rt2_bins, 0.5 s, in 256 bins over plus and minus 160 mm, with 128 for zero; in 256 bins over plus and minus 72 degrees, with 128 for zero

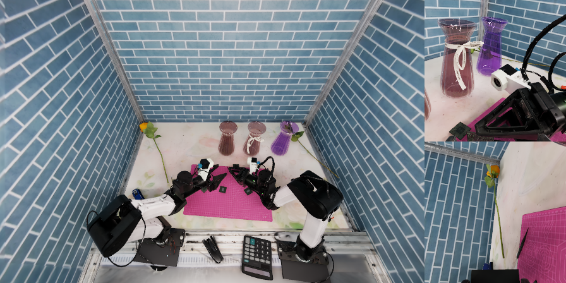R 307 10 114, 52 85 -13, 14 -23 -96, 35. L 254 68 193, 63 -78 -5, -77 -63 14, 57. Camera -149 59 887, 63 7 -77, 10 -99 0

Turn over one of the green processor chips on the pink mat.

0 118 108 147 138 139 128 255 138 102 85 135 137 126 101
